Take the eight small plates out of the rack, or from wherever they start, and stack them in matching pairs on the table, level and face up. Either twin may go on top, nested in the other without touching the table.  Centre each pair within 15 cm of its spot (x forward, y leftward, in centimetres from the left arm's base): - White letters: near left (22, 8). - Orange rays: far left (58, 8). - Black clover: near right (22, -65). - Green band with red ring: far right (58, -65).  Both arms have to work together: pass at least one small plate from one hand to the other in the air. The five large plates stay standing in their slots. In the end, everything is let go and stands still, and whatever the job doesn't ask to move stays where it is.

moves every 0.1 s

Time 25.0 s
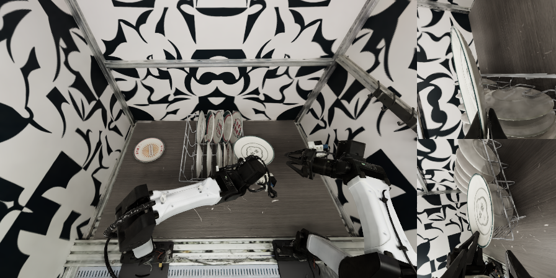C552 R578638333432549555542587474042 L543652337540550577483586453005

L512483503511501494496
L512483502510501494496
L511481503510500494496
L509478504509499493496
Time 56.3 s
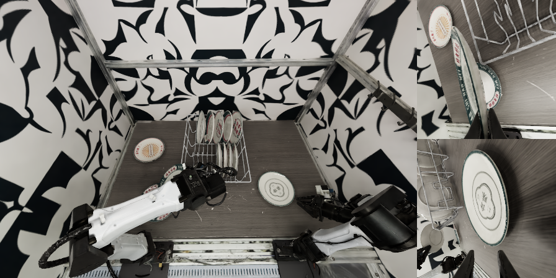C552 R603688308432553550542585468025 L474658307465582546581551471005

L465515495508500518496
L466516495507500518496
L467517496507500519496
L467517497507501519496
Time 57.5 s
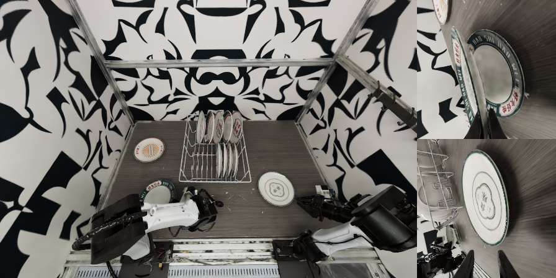C552 R603688308432553550542585468025 L457685299436563544556577471005

L490495505504502513496
L491493505504503512496
L490492504503503512496
L490492504503503512496
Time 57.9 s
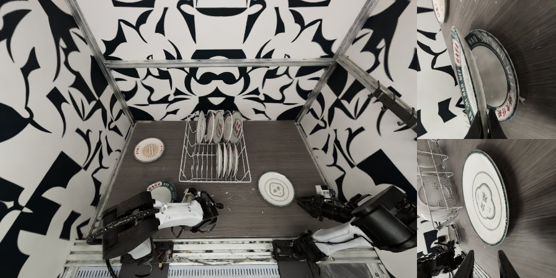C552 R603688308432553550542585468025 L457688299434561544555579472005

L489492504502503513496
L489491503502503513496
L489488503502503512496
L489485503502503511496
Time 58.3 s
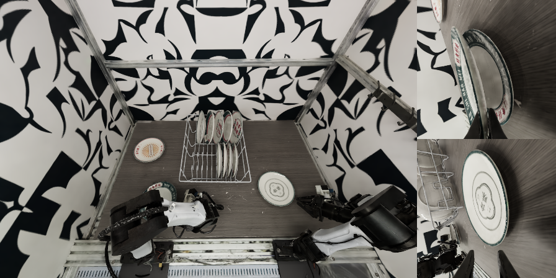C552 R603688308432553550542585468025 L457691299432559544553580472005

L489483504502503511496
L488483503502503511496
L488483503502503511496
L488482503502503511496
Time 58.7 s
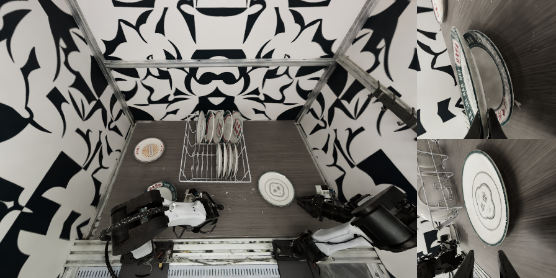C552 R603688308432553550542585468025 L457691300432559545553581473005

L488483503501503511496
L489485501500502510496
L490488499499502509496
L492491498498501507496
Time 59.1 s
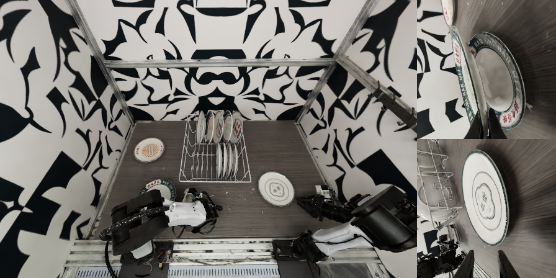C552 R603688308432553550542585468025 L456688301430553547547584474005

L494493498498500505496
L497496498498500503496
L499499498
hold
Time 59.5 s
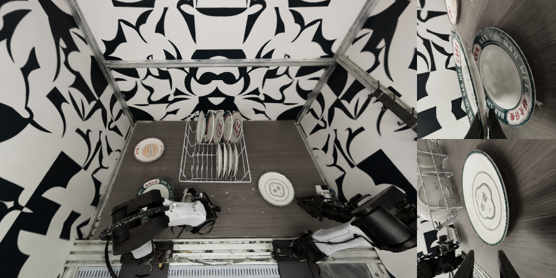C552 R603688308432553550542585468025 L454687300428551547543586473005

hold
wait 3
L500509500500500499496
L498518500500501500496
L498524500500502500496
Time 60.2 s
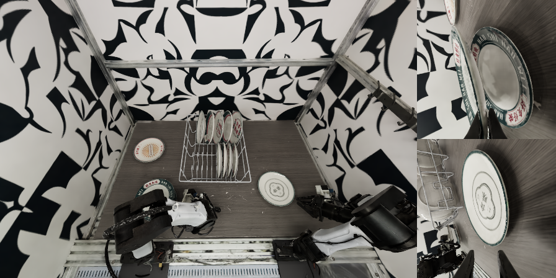C552 R603688308432553550542585468025 L454689300427550547542586472005

L497526501
L500523502501502498496
L502521503502502497496
L502515503501502498496
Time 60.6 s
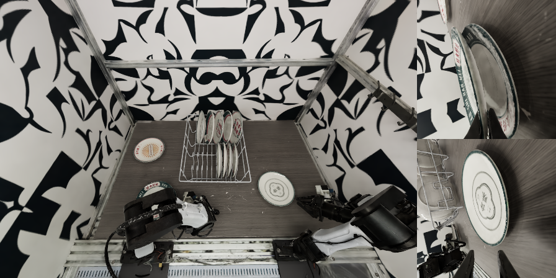C552 R603688308432553550542585468025 L453695300427550547541587471005

L501510502
L501506502501502499514
L500504502501502499511
L499503501501502499508
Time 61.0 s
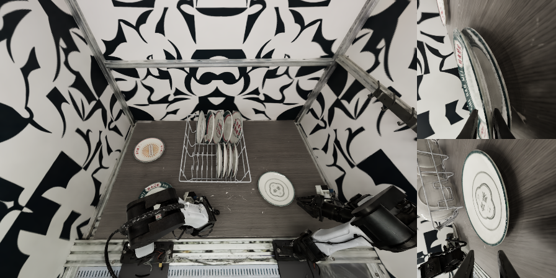C552 R603688308432553550542585468025 L453696300428550548541587472016

L499504500
L499504500
L501503501
L502502500496500493500
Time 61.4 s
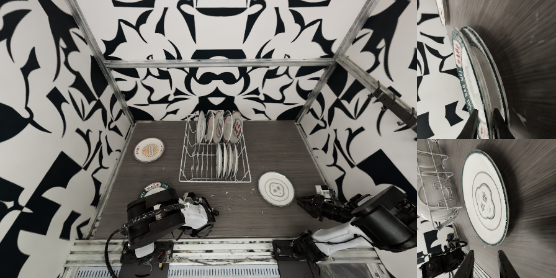C552 R603688308432553550542585468025 L453696300428550549541587471016

L503501499493499488500
L504500498490499483500
L505502497488499481500
L508503493489499487500
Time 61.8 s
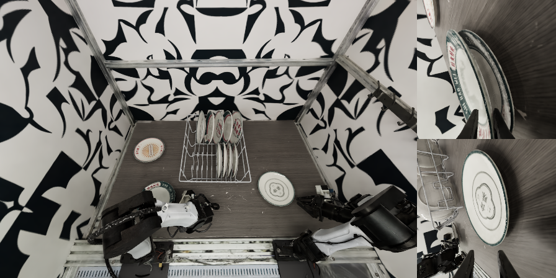C552 R603688308432553550542585468025 L453695301437563546553578466016

L512504490491500493500
L515503488494499496506
L518500488495499497506
L518487488497497497500
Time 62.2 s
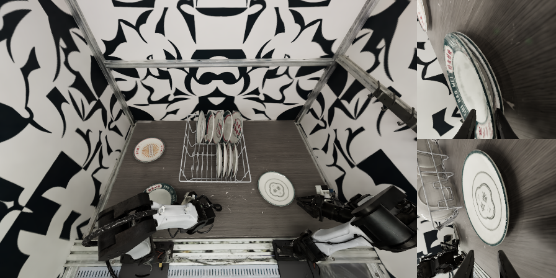C552 R603688308432553550542585468025 L457695299440566545554575461021

L516476487498496497500
L515465492498495492500
L514458497498494487500
L519460506499493480500
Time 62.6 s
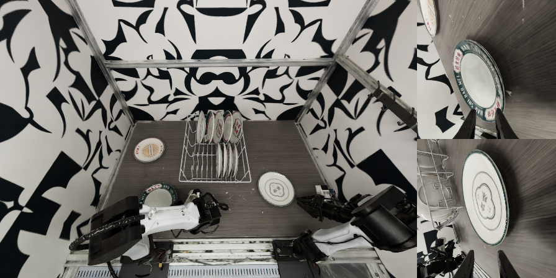C552 R603688308432553550542585468025 L463685299446570546560571463021

L525467512499493476500
L529475516498495475500
L534479518497496473500
L539480520498498470500
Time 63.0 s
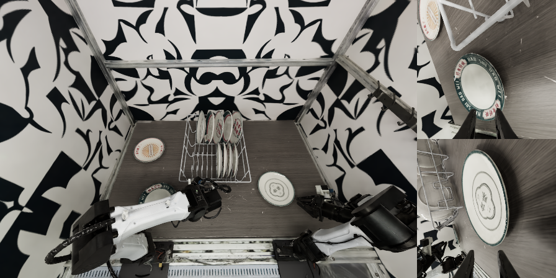C552 R603688308432553550542585468025 L469676305458579544575557468021

L545479523500498467500
L547478524501499466500
L550476526501500465500
L551474528502500464500
